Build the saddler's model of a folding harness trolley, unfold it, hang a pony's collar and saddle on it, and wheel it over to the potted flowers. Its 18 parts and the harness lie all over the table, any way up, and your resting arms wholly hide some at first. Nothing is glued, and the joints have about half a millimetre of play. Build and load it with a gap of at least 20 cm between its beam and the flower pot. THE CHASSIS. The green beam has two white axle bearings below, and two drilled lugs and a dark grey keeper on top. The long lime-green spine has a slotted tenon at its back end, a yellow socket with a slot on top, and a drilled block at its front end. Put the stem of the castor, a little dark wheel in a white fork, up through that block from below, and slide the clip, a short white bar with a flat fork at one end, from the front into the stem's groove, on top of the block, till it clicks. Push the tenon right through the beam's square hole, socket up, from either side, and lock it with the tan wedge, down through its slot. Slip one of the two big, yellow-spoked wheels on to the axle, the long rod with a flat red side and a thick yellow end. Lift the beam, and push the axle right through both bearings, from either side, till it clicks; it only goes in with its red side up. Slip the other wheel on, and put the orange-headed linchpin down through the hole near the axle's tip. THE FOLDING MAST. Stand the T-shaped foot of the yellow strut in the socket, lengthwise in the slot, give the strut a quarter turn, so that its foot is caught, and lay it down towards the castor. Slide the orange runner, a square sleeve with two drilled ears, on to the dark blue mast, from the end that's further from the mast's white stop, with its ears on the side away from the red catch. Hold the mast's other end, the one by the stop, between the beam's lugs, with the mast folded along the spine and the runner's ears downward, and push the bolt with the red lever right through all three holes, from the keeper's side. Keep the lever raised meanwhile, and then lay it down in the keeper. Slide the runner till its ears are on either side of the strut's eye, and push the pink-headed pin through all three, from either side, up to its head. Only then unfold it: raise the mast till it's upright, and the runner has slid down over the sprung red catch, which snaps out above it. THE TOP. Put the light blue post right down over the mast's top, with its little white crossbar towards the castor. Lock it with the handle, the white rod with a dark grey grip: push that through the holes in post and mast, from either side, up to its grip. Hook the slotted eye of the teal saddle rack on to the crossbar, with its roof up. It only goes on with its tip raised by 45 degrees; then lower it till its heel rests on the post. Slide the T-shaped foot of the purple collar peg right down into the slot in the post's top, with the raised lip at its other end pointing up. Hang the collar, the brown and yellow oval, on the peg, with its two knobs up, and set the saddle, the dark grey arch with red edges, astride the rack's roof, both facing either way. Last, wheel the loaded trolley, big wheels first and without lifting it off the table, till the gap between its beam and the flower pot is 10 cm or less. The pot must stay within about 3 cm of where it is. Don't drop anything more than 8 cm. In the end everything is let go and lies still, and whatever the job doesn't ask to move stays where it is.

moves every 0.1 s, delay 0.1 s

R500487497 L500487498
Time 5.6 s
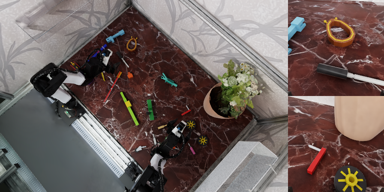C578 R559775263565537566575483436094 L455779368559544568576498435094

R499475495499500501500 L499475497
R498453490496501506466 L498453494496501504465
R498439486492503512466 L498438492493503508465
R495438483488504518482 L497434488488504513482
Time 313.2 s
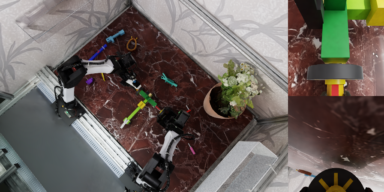C578 R528785283468574559434526430059 L490786319553568449430500428016

R500501500502499502490
hold
R499500500502499502490
hold
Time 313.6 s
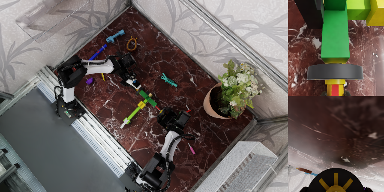C578 R528785283466573560434526430059 L490786319553568449430500428016

R499501499501499502490
hold
hold
hold
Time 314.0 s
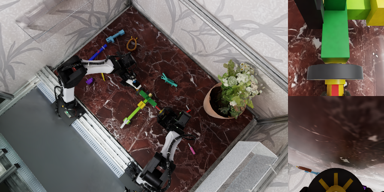C578 R528785283465572560434526430059 L490786319553568449430500428016

hold
hold
R500500500501500501490
hold
R500500501502500502490
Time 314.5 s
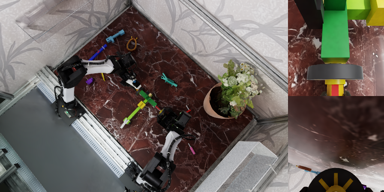C578 R527785283464571560434526430059 L490786319553568449430500428016

hold
R499501501502499502490
hold
R499502500501499502490
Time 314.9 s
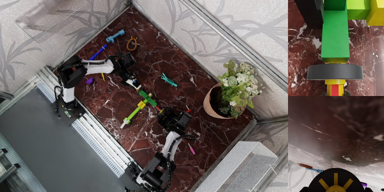C578 R528785283463569562433527430059 L490786319553568449430500428016

R498503499501499502490
R498503499501499503490
R498504499501499503490
R498504499
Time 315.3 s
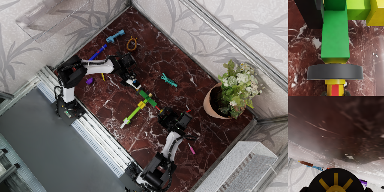C578 R528784284462567563434528431059 L490786319553568449430500428016

R497505498
R497506498500499503490
R497506498500499503490
R497506498500499503490
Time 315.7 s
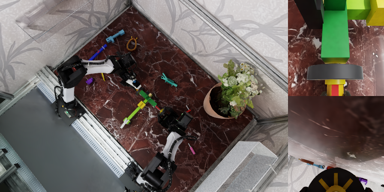C578 R528783284461566565434528431059 L490786319553568449430500428016

R497507497499499503490
R496508497499499503490
R496509497499499504490
R496509496498499504490
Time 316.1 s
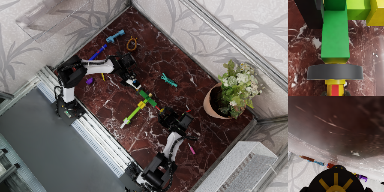C578 R528782285460563566434530431059 L490786319553568449430500428016

R496510496498499504490
R496511495497500504490
R496512495497500504490
R497512495497500503490
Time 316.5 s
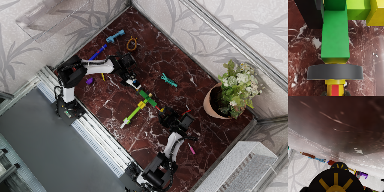C578 R528782285458561568434530431059 L490786319553568449430500428016

R496513495496500504490
R496514494496500504490
R496514494496500504490
R496515494496500504490
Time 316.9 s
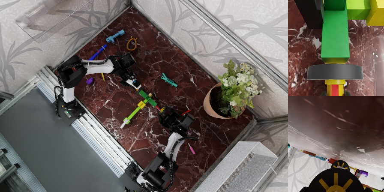C578 R528781285457559568434531432059 L490786319553568449430500428016

R495515495496499504490
R495516495496499504490
R495516495496499504490
R495516495496499504490
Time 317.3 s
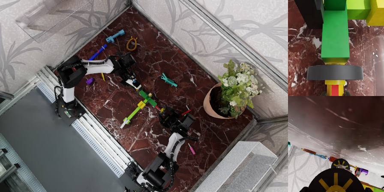C578 R529781285456557569434531432059 L490786319553568449431500428016

R494517495496499505490
R494517495496499505490
R494518495496499505490
R494518495496499505490
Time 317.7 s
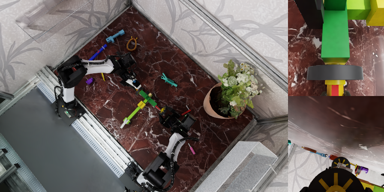C578 R529780285455556570433531432059 L490786319553568449431499428016

R493519495496499505490
R493519496497499505490
R493520496497499505490
R493520496496499505490
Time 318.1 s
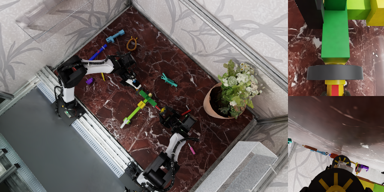C578 R529780285454554571433531433059 L490786319553568449431499428016

R492521495496498505490
R491522495496498505490
R491522495496498506490
R490523495495499506490
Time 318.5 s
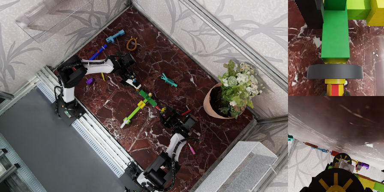C578 R530779285453551572433533433059 L490786319553568449431499428016

R500500500500500500490
R500500500
R502499496
R502500495
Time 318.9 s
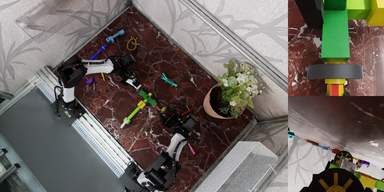C578 R530778286452549573434534433059 L490786319553568449431499428016

R502500496
R501500498498500500490
R500499501500500500490
R500499502
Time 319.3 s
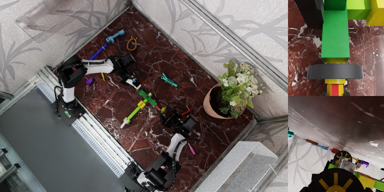C578 R530778285451549573434535433059 L490786319553568449431499428016

hold
hold
hold
hold
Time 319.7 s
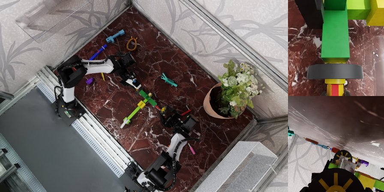C578 R530778286451548573435535433059 L490786319553568449431499428016

hold
R504492496
R507484493499500499490
R504484494497501497490
R503485496495502494490
R501486499494502491490
R502485500493503488490
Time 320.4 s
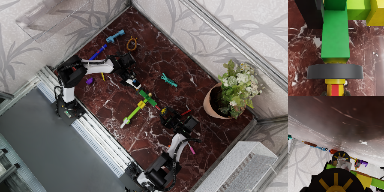C578 R530779283451552570433530432059 L490786319553568449431499428016

R501485503493503487490
R501484504493504487490
R504484505494504487490
R505483507495504486490
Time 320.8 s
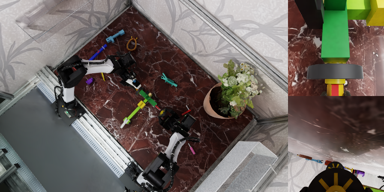C578 R528782281456564563434524429059 L490786319553568449431499428016

R506485507496504486490
R506486508496504486490
R507487508497504486490
R507487508498504487490
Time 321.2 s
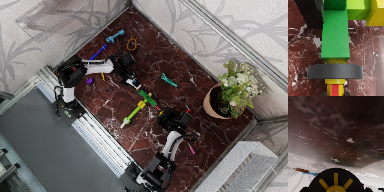C578 R527786281462574556434520428059 L490786319553568449431500428016

R507485509500503488490
R507485509501503489490
R507488509501502490490
R507491508500502490490
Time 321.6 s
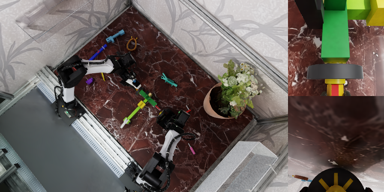C578 R527786281467578553433520429059 L490786319553568449431500428016

R507494508499502489490
R507495508499502489490
R507495507500501490490
R507495507500501491490
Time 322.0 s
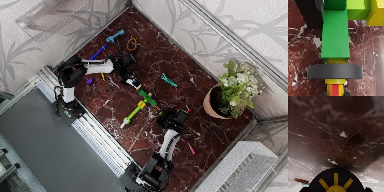C578 R527787281469580551432519429059 L490786319553568449431500428016

R507495507501501491490
R507495507501501491490
R507495507502500492490
R507495507502500492490
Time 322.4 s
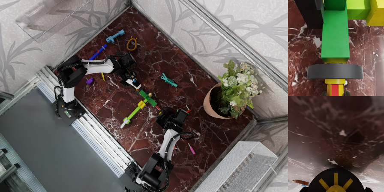C578 R527787281470581551432519429059 L490786319553568449431500428016

R507495507502500492490
R507495507502500492490
R507495507502500492490
R507495507502500492490
R507495507502500492490
R507495507502500492490
R507495507502500492490
R506495506501500493490
R505495506500500495490
R505494507500500494490
R506494507501500493490
R506494508502500493490
R506493509502500492490
R507493509502500492490
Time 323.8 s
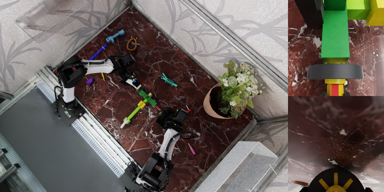C578 R527787281470581550432519429059 L490786319553568449431500428016

R507493510502500491490
R507493511503500491490
R508492512503500491490
R508492512504500490490
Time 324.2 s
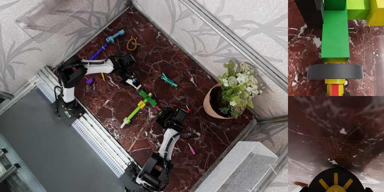C578 R527787281471582549432519429059 L490786319553568449431500428016

R508492513504500490490
R509492514505500489490
R509491514505500489490
R509491514505500489490
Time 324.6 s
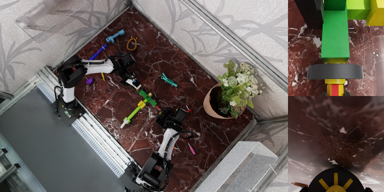C578 R527787281472583549432519429059 L490786319553568449431500428016

R509491514505500490490
R510491514505500490490
R509491514505500490490
R509491514505500490490
R510491514506500490490
R510491514506500490490
R509491514506500490490
R510491514506500490490
R510491514506500490490
R510491514506500490490
R509491514506499490490
R509491514506499490490
R509491513504499492490
R508491513503499493490
R508490514504499493490
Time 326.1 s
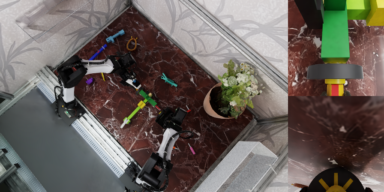C578 R527787281473583548432519429059 L490786319553568449431500428016

R509489515505499492490
R510489515505499491490
R510489516506499491490
R511488517506499491490
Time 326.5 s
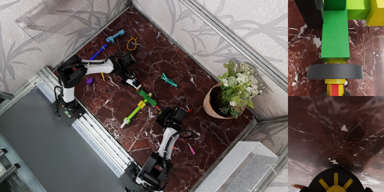C578 R527787281473584547432518429059 L490786319553568449431500428016

R511488517507499491490
R512487518507499490490
R512487518508499490490
R513486519508499490490
R513486520508499489490
R514485520509499489490
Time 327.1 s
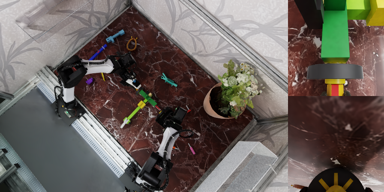C578 R527787282473584547432519429059 L490786319553568449431500428016

R514485521509499489490
R514485520509499490490
R512485518508499491490
R511485517508499491490
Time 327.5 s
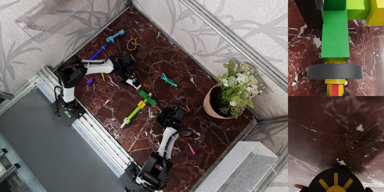C578 R528787283475584548433521429059 L490786319553568449431500428016

R511485517508499491490
R511485517507499491490
R510485515507499492490
R507486513506499494490
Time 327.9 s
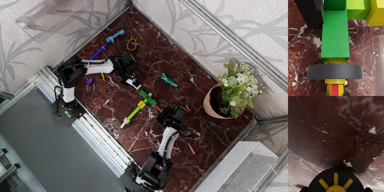C578 R529786285478584550433525430059 L490786319553568449431500428016

R504488508505499496490
R501491504503499498490
R499492501
R499493500
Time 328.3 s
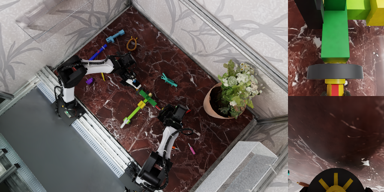C578 R531785287481583553435530430059 L490786319553568449431500428016

R499493500
R499493500
R499494500
R499497500
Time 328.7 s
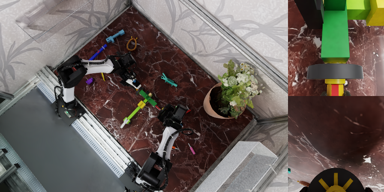C578 R531784287482582554436531430059 L490786319553568449431500428016

hold
R498501499
R499501499
hold
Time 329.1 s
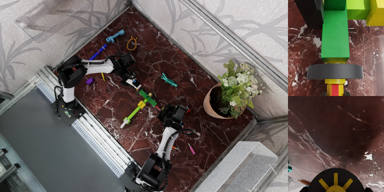C578 R531783287482582554436532430059 L490786319553568449431500428016

hold
hold
R499502499500500501490
R499503497499501502490
R498504496
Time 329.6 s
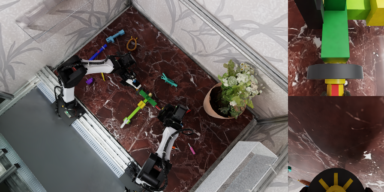C578 R531783287482582554436531430059 L490786319553568449431500428016

R498506494499501503490
R497507493499501503490
R496508492499501503490
R496509491498501504490
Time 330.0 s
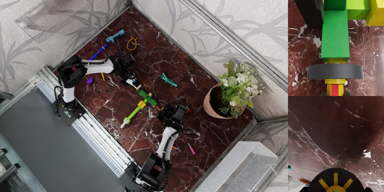C578 R530783287480582554436531430059 L490786319553568449431500428016

R496509491498501503490
R497508491499502503490
R496509490498502504490
R496509489498502504490
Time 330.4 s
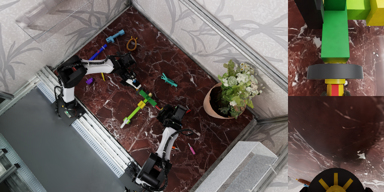C578 R529784286479582554436530430059 L490786319553568449431500428016

R494511488498502505490
R493511487497502505490
R493511488497501505490
R496507492499502504490
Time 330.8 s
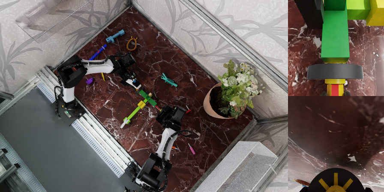C578 R528785285478582553435528429059 L490786319553568449431500428016

R498506492499502503490
R498506492499502503490
R500505494
R499504496
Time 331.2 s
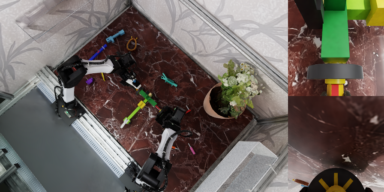C578 R527786284476582553435527429059 L490786319553568449431500428016

R498504496
R498504498
R497504498
R497504499
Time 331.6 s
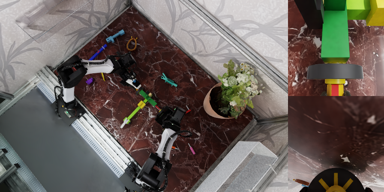C578 R527786284476581553434526429059 L490786319553568449431500428016

R497504499
R496504499
R495504500
R496504499
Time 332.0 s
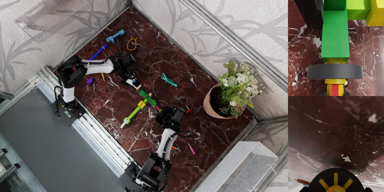C578 R527786285476581553433526430059 L490786319553568449431500428016

R496504499
R497504498
R497504498
R498504498
R498504498
R498504498
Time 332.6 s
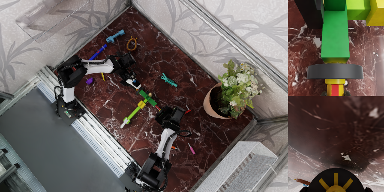C578 R526786285476581554433526430059 L490786319553568449431500428016

R498504497
R498504497
R498504497
R498504497
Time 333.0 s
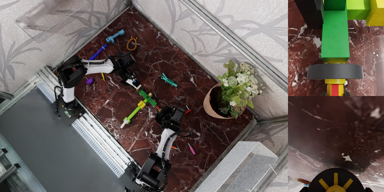C578 R526786285476581554433527431059 L490786319553568449431500428016

R498504497
R498504497
R499502498
R501501500500500501490
hold
R501501500500500502490
hold
R501501500499499503490
R498501502
R495500505
R493500508
R491500510
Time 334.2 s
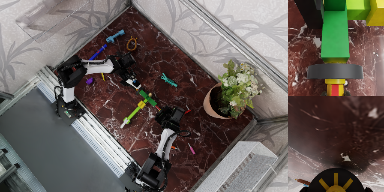C578 R526786285476581554433526431059 L490786319553568449431500428016

R490501512
R490501512
R492502512
R492502511
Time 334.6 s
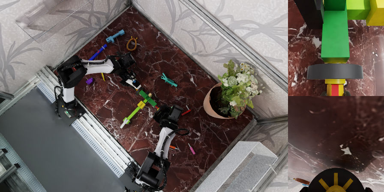C578 R524786287476581553433526430059 L490786319552568449430500428016

R491502511
R490502512
R490502512501498502490
R489502512502497503490
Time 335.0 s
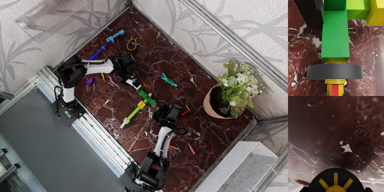C578 R523786288477582553432526431059 L490786319552568449430500428016

R489502512502497503490
R490502511502497503490
R490502511502497503490
R491502511502497503490
